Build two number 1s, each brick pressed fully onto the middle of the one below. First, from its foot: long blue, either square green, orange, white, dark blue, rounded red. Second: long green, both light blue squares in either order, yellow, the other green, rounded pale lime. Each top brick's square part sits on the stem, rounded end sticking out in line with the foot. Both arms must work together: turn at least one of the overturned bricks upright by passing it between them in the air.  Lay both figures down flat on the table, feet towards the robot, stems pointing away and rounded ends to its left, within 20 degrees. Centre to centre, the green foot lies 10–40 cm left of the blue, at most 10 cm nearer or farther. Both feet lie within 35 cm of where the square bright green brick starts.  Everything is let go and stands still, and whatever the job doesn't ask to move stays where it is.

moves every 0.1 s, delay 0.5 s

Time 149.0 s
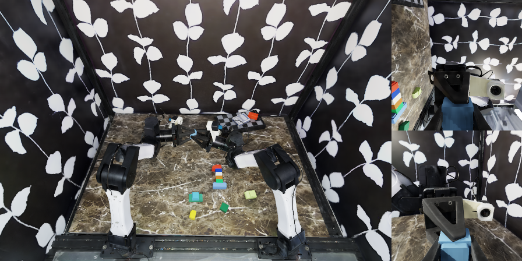C550 R496666385405483526526502596031 L500668386600500509500400503031

L501500500500500500522
L501500500500500500520
R501498499
R501497500
R501497500
R507511497498500494490 L489498505502496500500
R513524494495500488490 L478496510503491500500
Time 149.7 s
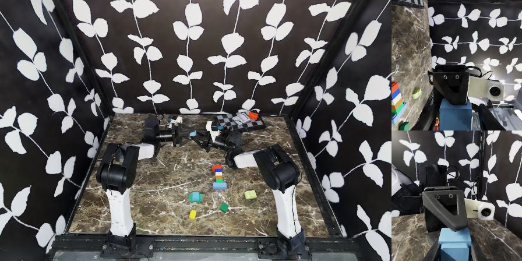C550 R496667385405484526526502597031 L500668386600500509500400503052

R514533483493499479490 L461497501504481500500
R514531472492498474490 L446494492506472499500
R513529467492497470490 L437488477509467500508
R511526463493496469490 L439480468512466500508
R512531460492496467490 L448481465512470500500
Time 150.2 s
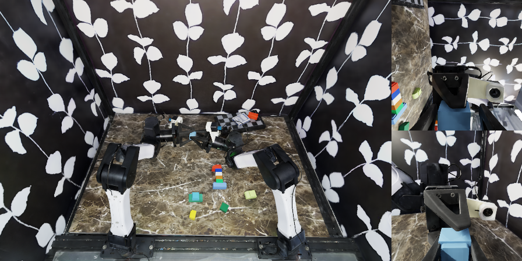C550 R496671384404489525525501597031 L498671386599501513500400506052

R512539456491496465490 L453487467510473500500
R514544453490497462490 L465488477509480500500
R518543453490497459490 L474488484508486501500
R522538451490497455490 L486484494508492501500
